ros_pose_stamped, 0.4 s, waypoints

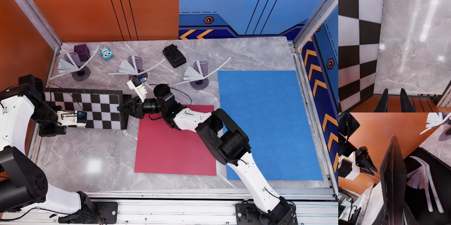R 370 209 94, -2 100 -9, 71 -5 -71, 19. L 273 408 112, -4 -1 -100, -99 -16 4, 18. Camera 18 4 863, 40 3 -92, 1 -100 -2
right_pose: {position: {x: 0.3700, y: 0.2089, z: 0.0939}, orientation: {x: -0.679, y: -0.287, z: -0.252, w: 0.627}}
right_gripper: {position: 0.0192}
left_pose: {position: {x: 0.2728, y: 0.4084, z: 0.1123}, orientation: {x: 0.760, y: -0.650, z: -0.010, w: 0.018}}
left_gripper: {position: 0.0180}

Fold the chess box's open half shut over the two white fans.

right_pose: {position: {x: 0.3859, y: 0.2091, z: 0.0867}, orientation: {x: -0.731, y: -0.217, z: -0.186, w: 0.620}}
right_gripper: {position: 0.0164}
left_pose: {position: {x: 0.3302, y: 0.4178, z: 0.0981}, orientation: {x: 0.763, y: -0.646, z: -0.002, w: -0.001}}
left_gripper: {position: 0.0110}
